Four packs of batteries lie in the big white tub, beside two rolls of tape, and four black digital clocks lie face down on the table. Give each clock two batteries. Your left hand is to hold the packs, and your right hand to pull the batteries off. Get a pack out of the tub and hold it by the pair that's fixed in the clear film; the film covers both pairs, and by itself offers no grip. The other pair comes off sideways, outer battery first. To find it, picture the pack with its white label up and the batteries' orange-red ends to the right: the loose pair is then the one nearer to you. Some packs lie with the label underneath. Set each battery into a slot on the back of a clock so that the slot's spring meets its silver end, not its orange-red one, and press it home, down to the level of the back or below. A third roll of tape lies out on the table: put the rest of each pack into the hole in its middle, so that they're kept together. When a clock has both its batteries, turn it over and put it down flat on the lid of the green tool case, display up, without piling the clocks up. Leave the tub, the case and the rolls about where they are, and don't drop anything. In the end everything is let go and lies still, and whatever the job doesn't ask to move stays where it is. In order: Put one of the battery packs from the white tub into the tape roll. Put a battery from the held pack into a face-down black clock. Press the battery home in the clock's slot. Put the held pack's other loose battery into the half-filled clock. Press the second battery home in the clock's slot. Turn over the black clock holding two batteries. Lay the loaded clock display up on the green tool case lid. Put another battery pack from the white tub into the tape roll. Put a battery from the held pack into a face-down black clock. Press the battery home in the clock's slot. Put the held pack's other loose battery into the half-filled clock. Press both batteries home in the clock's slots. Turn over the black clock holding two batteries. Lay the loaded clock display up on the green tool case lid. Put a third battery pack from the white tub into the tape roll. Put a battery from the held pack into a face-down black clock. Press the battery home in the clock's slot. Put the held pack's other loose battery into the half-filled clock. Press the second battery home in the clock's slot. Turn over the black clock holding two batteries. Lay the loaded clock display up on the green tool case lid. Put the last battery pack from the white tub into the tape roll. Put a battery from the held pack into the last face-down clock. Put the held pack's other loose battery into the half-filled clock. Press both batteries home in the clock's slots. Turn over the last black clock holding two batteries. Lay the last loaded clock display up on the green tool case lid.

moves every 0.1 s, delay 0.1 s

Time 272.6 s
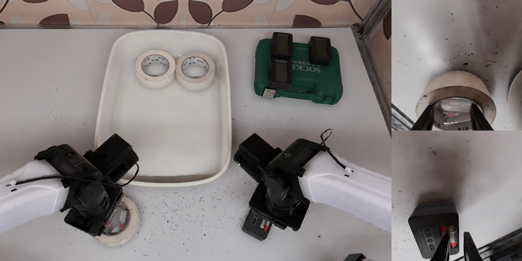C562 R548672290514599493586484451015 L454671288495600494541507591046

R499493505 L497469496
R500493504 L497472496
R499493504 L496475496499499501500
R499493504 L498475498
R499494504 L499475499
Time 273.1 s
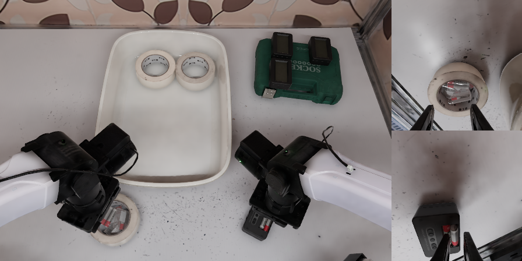C562 R548671291514599494586485451015 L454662288494600493541509591046

R500497502 L499479499
R501499501 L500482500501499499500
L501484501502499498500
L503484503503499497500
L504484504503500497500
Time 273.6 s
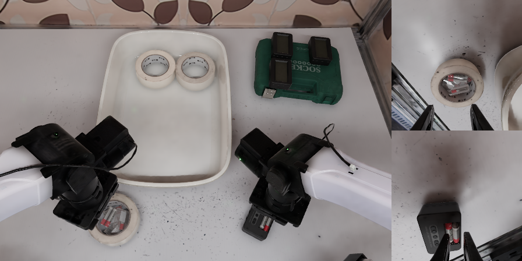C562 R547670291514599495586485451015 L454657288494600494541508591046

L504485505503500497500
L503487503502499497500
L502490502
L501491501
L502491501
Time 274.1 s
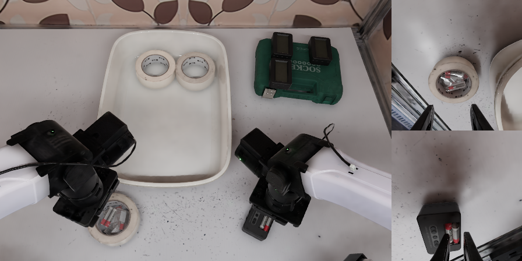C562 R547670292514599495586485451015 L455655289496600495541506591046

L502491501
L502491501
L501493500
L501496499
hold
hold
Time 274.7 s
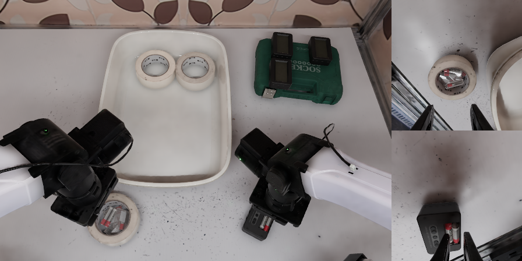C562 R547670292514599495586485451015 L455653289497600497541504591046

hold
hold
R500500500500500500491
R500500500500500500491
hold
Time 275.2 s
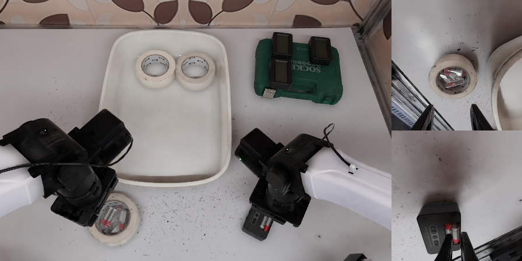C562 R547670292514599495586485451006 L455653289497600496541505591046

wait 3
R499504500
R497508499
R497510499
R499512498
R501515494497500499500
